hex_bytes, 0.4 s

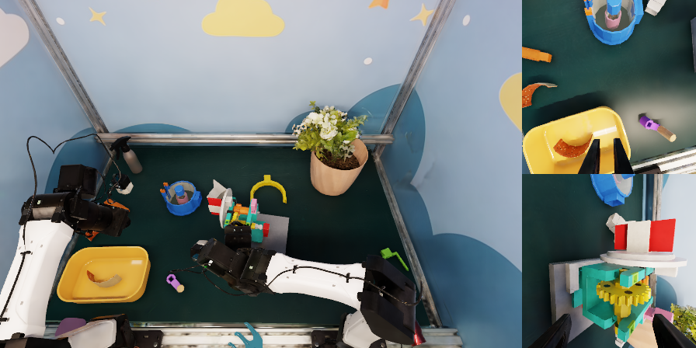R -70 725 360, -15 57 80, 6 -81 59, 78. L -370 668 375, 11 91 40, 96 0 -26, 14. Camera 898, 0 77 63, 100 0 0

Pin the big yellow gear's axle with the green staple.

80A80C7F8800811800363800800800800800800DB2
